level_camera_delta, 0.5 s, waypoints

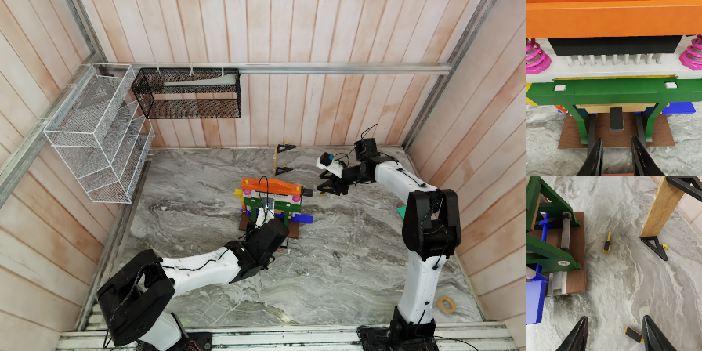R 207 775 601, -73 64 25, 29 -4 96, 50. L 17 760 438, 14 49 86, 99 0 -16, 26. Camera 887, 0 78 63, 100 0 0

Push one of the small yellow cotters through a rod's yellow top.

R388565526493488490495 L499500500500500500501
